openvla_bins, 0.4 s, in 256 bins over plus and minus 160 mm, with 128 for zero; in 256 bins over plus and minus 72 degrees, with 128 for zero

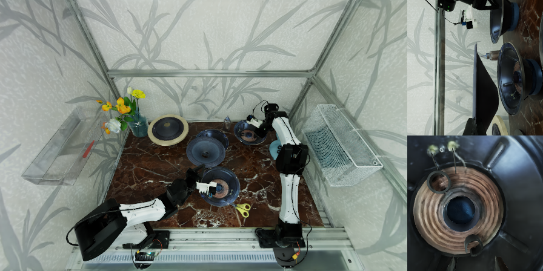R 338 -14 1050, -15 32 93, 66 -67 34, 38. L -4 150 786, 54 -60 59, -5 68 73, 2. Camera 890, 0 -64 -77

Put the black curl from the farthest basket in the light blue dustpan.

127 131 129 127 128 129 104 128 128 128 128 128 128 1
